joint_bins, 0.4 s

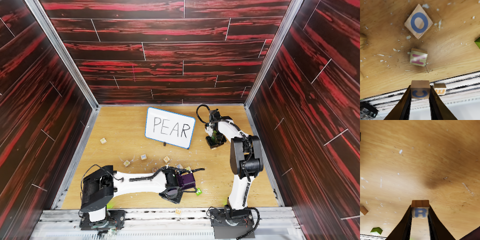R joints 5 111 80 -57 0 -13, 358 -264 58, 1 0 -100, 33 -94 0, 28. L joints -76 108 74 -56 0 -54, 85 -20 51, -1 2 -100, -36 -93 -1, 29. Camera -102 -57 908, 61 -1 -79, -1 -100 0

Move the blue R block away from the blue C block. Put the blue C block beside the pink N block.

119 159 168 119 128 141 37 151 110 101 137 128 151 38
